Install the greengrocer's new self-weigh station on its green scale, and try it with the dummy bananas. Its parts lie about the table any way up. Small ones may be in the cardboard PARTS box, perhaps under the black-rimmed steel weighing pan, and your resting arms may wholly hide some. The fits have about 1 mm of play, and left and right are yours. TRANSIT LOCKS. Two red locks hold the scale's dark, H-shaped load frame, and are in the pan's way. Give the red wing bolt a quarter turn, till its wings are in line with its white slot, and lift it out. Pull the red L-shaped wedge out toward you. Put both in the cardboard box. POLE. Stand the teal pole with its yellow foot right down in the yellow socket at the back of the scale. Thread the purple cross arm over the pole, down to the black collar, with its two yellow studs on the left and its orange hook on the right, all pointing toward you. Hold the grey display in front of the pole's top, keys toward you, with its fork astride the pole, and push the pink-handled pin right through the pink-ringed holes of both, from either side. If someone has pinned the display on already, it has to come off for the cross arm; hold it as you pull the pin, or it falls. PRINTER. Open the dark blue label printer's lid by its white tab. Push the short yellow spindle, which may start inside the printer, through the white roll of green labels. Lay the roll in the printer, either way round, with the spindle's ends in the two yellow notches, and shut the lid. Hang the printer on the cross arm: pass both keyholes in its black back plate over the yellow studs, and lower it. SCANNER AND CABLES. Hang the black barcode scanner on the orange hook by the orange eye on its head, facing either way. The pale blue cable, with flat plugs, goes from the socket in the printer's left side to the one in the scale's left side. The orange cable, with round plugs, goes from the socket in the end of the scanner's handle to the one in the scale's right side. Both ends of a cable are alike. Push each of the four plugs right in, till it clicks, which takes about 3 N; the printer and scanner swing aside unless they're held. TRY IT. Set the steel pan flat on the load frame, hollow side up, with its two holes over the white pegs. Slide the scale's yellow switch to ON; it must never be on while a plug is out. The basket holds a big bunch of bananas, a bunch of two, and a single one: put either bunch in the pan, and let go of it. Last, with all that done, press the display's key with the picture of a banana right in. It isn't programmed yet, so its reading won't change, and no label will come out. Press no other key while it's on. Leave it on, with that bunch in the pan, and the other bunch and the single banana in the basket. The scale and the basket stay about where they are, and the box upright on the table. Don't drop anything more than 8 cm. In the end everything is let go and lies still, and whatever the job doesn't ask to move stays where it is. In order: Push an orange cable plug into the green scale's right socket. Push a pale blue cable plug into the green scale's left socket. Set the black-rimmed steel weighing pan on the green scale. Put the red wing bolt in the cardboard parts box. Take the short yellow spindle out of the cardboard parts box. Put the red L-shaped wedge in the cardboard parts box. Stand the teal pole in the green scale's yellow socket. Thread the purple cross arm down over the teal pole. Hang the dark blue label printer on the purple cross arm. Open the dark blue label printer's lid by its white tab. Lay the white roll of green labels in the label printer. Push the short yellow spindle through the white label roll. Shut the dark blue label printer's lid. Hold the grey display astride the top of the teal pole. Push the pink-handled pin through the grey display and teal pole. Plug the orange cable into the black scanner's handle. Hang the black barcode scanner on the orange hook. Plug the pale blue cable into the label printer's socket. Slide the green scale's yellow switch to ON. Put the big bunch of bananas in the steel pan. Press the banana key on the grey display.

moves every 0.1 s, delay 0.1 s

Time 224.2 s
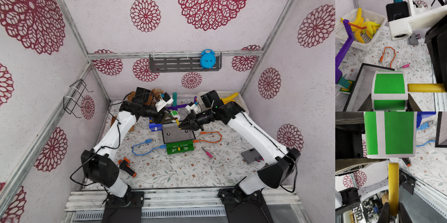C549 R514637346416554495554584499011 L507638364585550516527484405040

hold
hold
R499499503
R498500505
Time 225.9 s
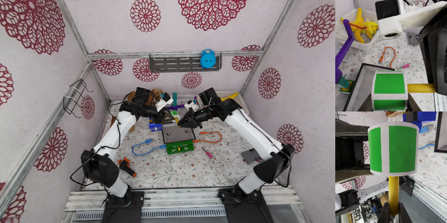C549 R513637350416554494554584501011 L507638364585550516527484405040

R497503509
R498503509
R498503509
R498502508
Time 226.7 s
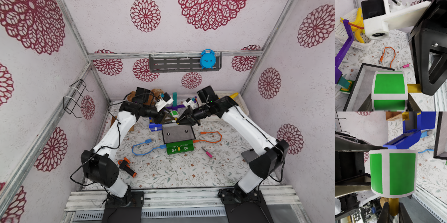C549 R512638354416555495555584501011 L507638364585550516527484405040

R502500500499500500517
R505498500500501500517
R509495500501500499510
R513491499503499499500
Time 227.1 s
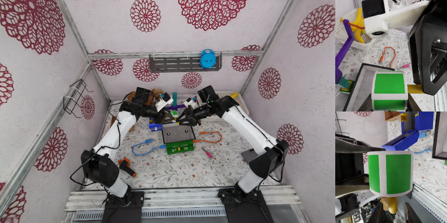C549 R513638354417555495555583500027 L507638364585550516527484405040

R514488496507498497500
R514490495510497494500
R509495491516496489500
R506498491521496486500
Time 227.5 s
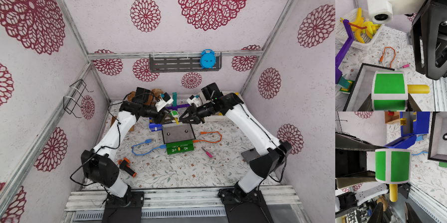C549 R517634355419558499558581508027 L507638364585550516527484405040

R504501491524496483500
R503499489526495483500
R504493490529495484500
R505491492530496484500
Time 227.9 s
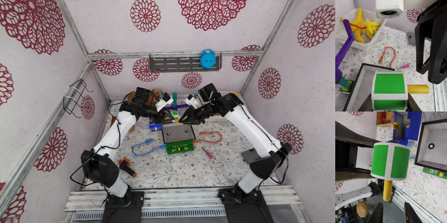C549 R517637353428569507568569525027 L507638364585550516527484405040

R505491493530497484500
R505493495529497484500
R506495497528498484500
R506497499528498485500
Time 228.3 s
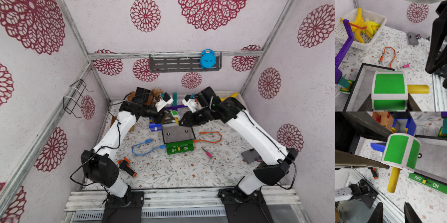C549 R517635350440576524576545547027 L507638364585550516527484405040

R505497500528498485500
R504495501528498486500
R503493503529498486500
R503492503529499487500
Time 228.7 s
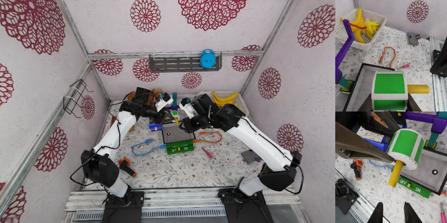C549 R517636347451578538578520559027 L507638364585550516527484405040

R503492503529499487500
R503491504530499488500
R502490504530499488500
R502489505531499488500
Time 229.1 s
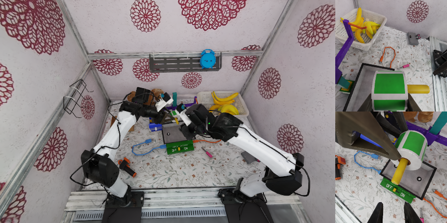C549 R516637346460574554575493566027 L507638364585550516527484405040

R501487505531499488500
R502487505532499488500
R502486504532499488500
R502485504533499488500
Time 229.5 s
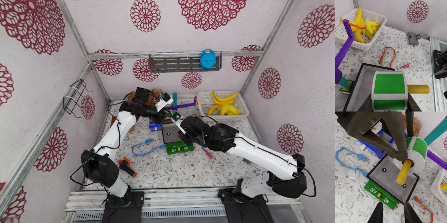C549 R515639344467564570567463565027 L507638364585550516527484405040

R501483503532499489500
R501482503531499490500
R501481503529499492500
R501480502528499494500
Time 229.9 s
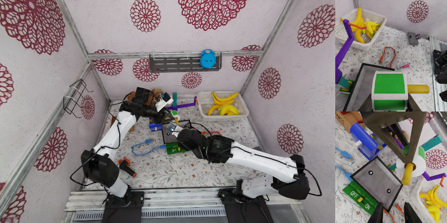C549 R514640344472549582554437556027 L507638364585550516527484405040

R501480501526500495500
R501480499524500496500
R501480499522500497500
R502481498520500498500
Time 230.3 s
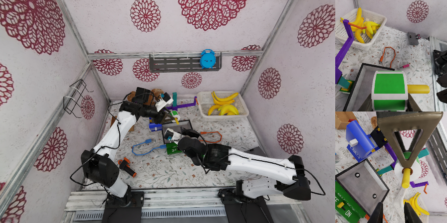C549 R513639344473535590543421544027 L507638364585550516527484405040

R502482501518500499500
R501482502516500501500
R499484509513501502500
R498485514510501504500
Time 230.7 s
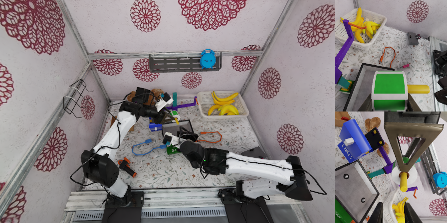C549 R512639344472524593536413534027 L507638364585550516527484405040

R499487511508501505500
R500493507505501505500
R498498500503500504500
R498499499502500504500
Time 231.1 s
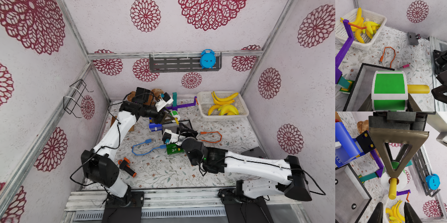C549 R512636347473519594537412528027 L507638364585550516527484405040

R499500499501500504500
R499501498501500504500
R500501498500500503500
hold
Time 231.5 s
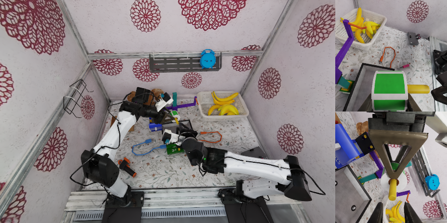C549 R512636347472518594538412528027 L507638364585550516527484405040

R501498499
hold
hold
hold
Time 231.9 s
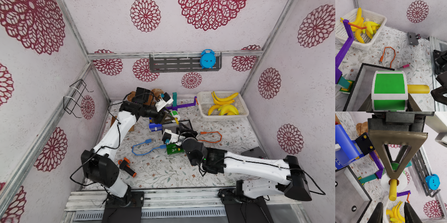C549 R512636347472517594539412528027 L507638364585550516527484405040

hold
R502499497
R503498494
R503498492
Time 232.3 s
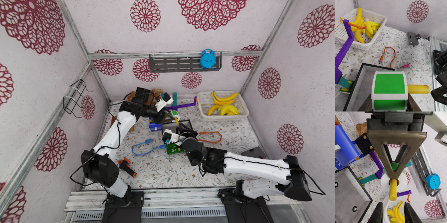C549 R512636347472517594540413528027 L507638364585550516527484405040

R504497490
R505498493
R505500496
R505501498
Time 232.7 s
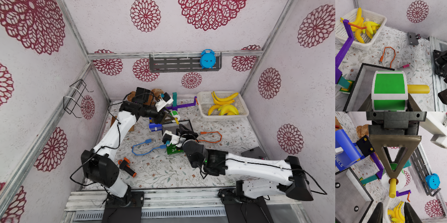C549 R512635345471516594542413528027 L507638364585550516527484405040

R504501498
R503501498
R503500498
R502500499
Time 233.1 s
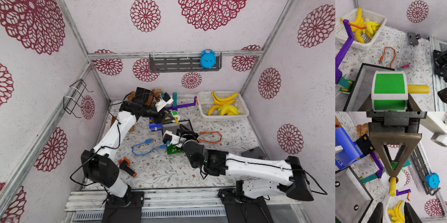C549 R513635345472517595541413528027 L507638364585550516527484405040

R502500499
hold
R500499500500500500495
R500499500500500500495
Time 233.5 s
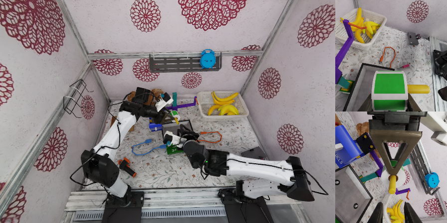C549 R513635345472517595540413528026 L507638364585550516527484405040

R500499500500500500494
R499499500500500500494
R499499500500500500494
R499499500501500501494
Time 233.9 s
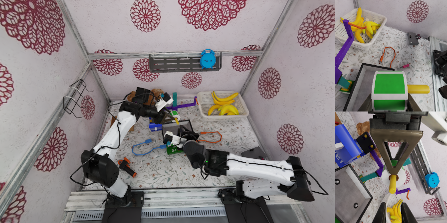C549 R513635344472517595540412528018 L507638364585550516527484405040

R499499500501500501494
R499499500500500501494
R499499500500500501495
R499499501500500501495
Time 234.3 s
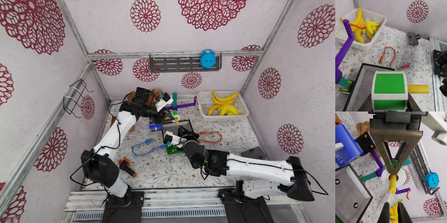C549 R513635344473517595540412528008 L507638364585550516527484405040

R499499501500500501495
R499499500500500500495
hold
hold
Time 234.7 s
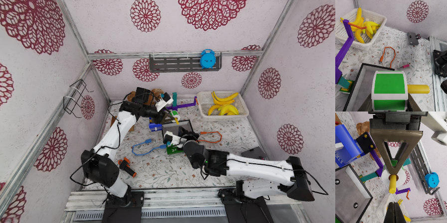C549 R513635344473517595540412528000 L507638364585550516527484405040

hold
R498500505500500500507
R497500509
R495501513
R493502516
R492502517
R492500516
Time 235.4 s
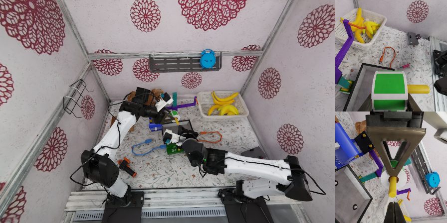C549 R513636347474517595541413527000 L507638364585550516527484405040

R491499516
R491499516
R491500515
R492501513
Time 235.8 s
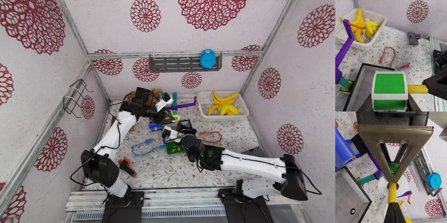C549 R512637352474517595541413527000 L507638364585550516527484405040

R492500511
R492500511
R493499512
R493500512501498499500
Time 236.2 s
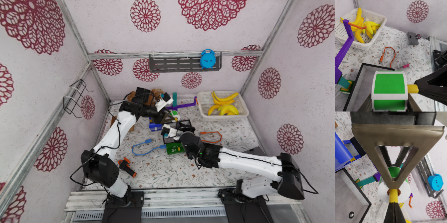C549 R511637355474518595541413528000 L507638364585550516527484405040

R494500510
R494499507
R495499505
R496498504
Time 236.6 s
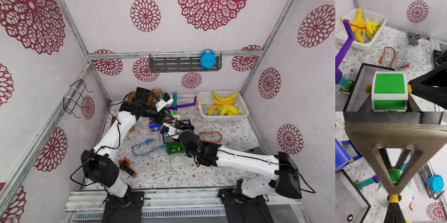C549 R510638357473517595541413527000 L507638364585550516527484405040

R496499504
R496499504
R497500503
R498500502
